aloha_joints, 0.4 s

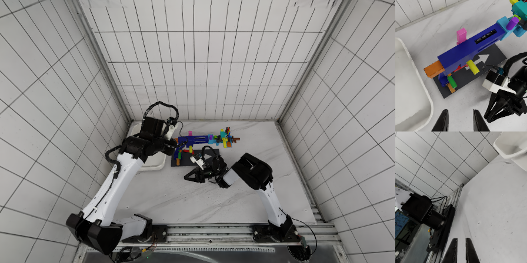R joints 42 132 54 76 -60 48, 242 118 90, -23 97 -3, 65 13 -75, 8. L joints -19 73 82 -57 7 5, 313 172 301, 58 -34 -74, -49 -87 2, 21. Camera -120 61 893, 65 0 -76, 0 -100 0
[-0.331, 1.276, 1.437, -0.995, 0.118, 0.091, 0.23, 0.732, 2.310, 0.946, 1.334, -1.054, 0.829, 0.08]

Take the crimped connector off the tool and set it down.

[-0.331, 1.276, 1.437, -0.995, 0.118, 0.091, 0.22, 0.735, 2.092, 0.954, 1.076, -0.766, 0.732, 0.09]
